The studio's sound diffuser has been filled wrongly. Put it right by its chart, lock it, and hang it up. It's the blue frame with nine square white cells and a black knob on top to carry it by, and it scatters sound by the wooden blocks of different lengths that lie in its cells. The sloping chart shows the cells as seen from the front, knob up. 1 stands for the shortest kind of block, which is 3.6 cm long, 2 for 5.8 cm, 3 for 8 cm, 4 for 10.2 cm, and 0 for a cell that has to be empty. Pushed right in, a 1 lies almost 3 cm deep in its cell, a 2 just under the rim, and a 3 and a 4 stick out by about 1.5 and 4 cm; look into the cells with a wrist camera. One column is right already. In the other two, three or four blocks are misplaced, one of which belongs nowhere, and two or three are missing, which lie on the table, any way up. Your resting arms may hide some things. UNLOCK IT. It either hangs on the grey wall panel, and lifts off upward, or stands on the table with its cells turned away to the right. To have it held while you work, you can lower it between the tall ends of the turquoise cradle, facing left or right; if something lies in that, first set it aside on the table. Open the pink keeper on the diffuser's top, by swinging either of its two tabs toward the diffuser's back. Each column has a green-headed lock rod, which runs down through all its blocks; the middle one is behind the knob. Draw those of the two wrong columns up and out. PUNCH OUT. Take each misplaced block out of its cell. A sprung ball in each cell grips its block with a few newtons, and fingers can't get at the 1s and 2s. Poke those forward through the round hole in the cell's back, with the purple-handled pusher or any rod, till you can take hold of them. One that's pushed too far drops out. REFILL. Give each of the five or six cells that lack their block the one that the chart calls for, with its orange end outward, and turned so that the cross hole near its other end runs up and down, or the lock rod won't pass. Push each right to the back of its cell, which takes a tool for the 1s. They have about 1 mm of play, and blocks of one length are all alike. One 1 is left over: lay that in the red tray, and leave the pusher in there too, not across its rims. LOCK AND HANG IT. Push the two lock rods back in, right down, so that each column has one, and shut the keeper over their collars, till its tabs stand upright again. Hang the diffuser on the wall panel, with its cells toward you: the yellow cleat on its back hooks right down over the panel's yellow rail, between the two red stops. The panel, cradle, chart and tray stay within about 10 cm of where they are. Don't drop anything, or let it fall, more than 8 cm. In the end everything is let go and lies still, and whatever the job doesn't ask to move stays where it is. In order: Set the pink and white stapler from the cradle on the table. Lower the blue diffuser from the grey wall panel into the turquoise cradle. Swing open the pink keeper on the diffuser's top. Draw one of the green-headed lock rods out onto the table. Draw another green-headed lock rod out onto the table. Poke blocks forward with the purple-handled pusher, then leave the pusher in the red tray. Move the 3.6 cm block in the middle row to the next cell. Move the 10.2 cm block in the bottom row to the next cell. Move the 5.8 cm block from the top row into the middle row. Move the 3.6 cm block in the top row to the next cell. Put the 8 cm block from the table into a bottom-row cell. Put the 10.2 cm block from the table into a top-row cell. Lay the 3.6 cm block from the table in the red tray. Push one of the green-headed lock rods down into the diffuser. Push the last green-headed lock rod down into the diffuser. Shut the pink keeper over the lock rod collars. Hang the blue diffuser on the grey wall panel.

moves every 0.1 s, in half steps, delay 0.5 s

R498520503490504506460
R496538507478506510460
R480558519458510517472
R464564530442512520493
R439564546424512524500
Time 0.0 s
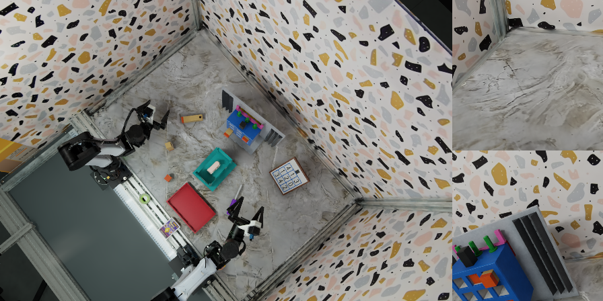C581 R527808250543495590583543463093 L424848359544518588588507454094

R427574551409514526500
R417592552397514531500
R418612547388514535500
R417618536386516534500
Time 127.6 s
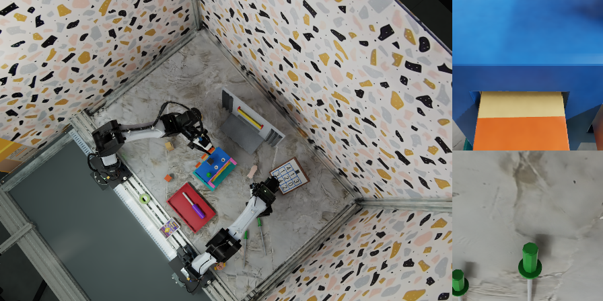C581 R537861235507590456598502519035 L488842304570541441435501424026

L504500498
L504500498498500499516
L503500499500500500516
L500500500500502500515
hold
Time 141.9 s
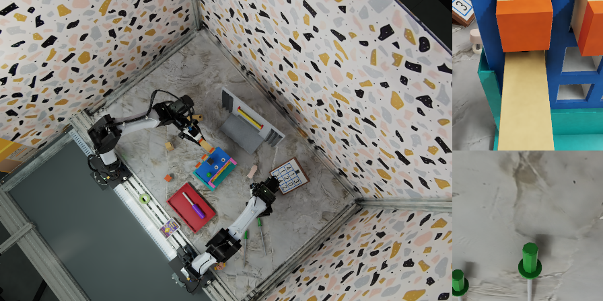C581 R537861235507590456598502519035 L477843314568541439433502426026

L506500494
L506500494
L506502494
L505500496
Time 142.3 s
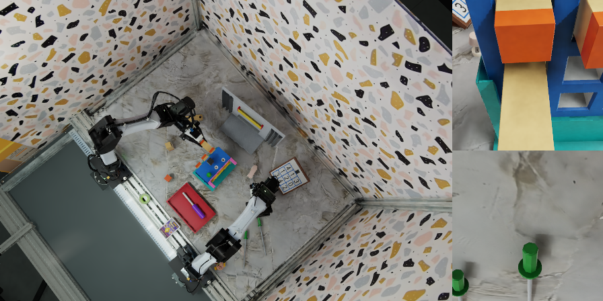C581 R537861235507590456598502519035 L478843312568542439433501426026

L504500498
hold
hold
L492502507
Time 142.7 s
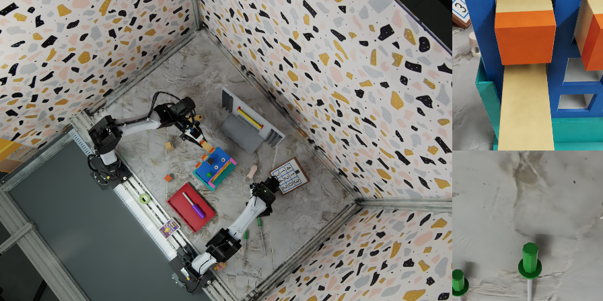C581 R537861235507590456598502519035 L479843312568542439433501426026

L480504514503502499490
L466504522
L455506530
L440504540
L429504547
L424506549
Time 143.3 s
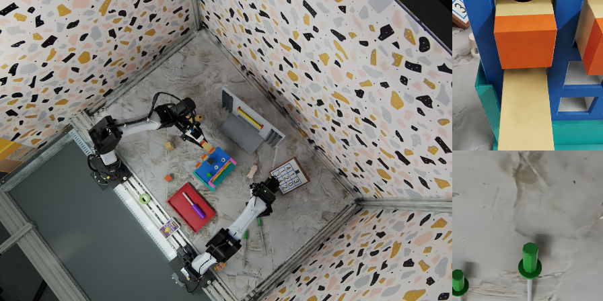C581 R537861235507590456598502519035 L479843312568542439433501426026

L423504550501500503490
L435508529
L444514514500502496490
L451530486
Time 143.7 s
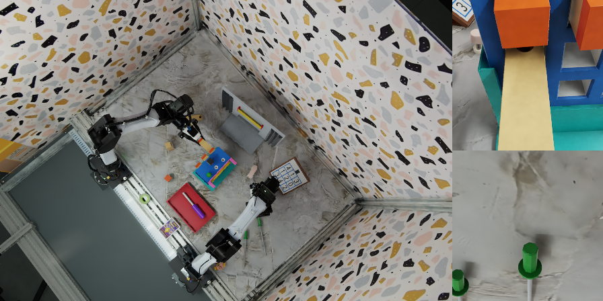C581 R537861235507590456598502519035 L474844317568541439432504427026

L449546464496500500490
L466534460496498500490
L488510465
L512490470499496495490
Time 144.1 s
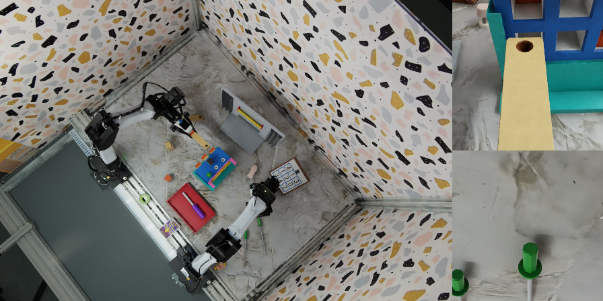C581 R537861235507590456598502519035 L466846324569543442433505426026

L522486469
L519488474497496501490
L513490485
L507492495498494503490
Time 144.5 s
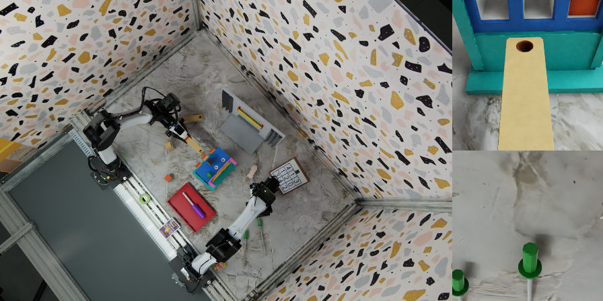C581 R537861235507590456598502519035 L460855317568543440433502426026

L502494497500494504490
L498496496500496504490
L496498495500496504490
L493498500500496504490
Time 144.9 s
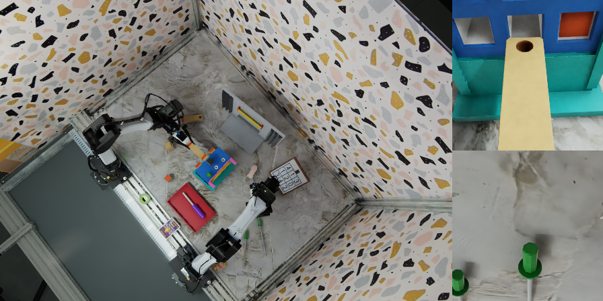C581 R537861235507590456598502519035 L465854311568541438432503427026

L489500503501496505490
L488500505501496505490
L487500506501496505490
L488500505501496505490
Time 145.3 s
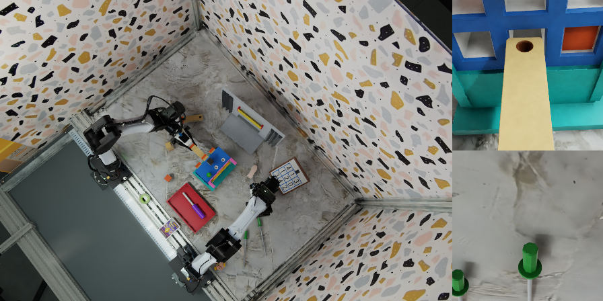C581 R537861235507590456598502519035 L467854310568540438432503427026

L488498505500496504490
L488498505
L491500504
L494502503
L495504504
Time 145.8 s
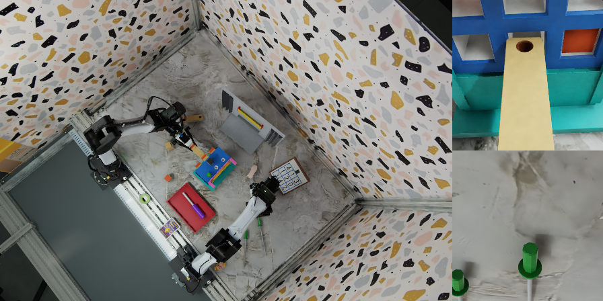C581 R537861235507590456598502519035 L467854310568540439432503427026

L498502503
hold
hold
hold
